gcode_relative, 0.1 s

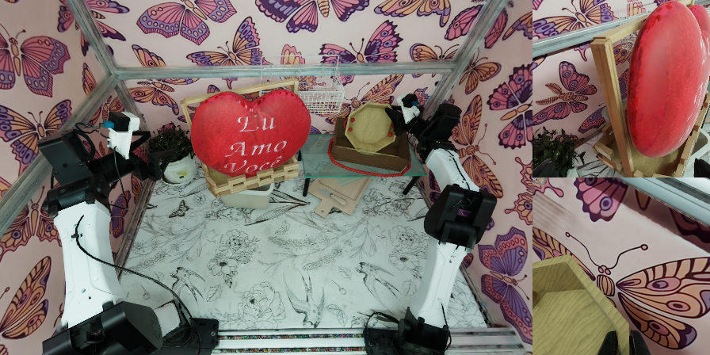R 669 -340 293, 85 53 -3, 48 -76 44, 6. L 347 349 397, 84 -51 -18, -53 -84 -9, 89. Camera -76 55 800, 63 4 -77, 5 -100 -1

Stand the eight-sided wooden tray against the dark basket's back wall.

T1 G91 G1 X-0.2 Y0.1 Z-2.7 A0.1 B0.3 C0.1 S0.0
T2 G91 G1 X0.0 Y0.0 Z0.0 A0.0 B0.0 C0.0 S90.5
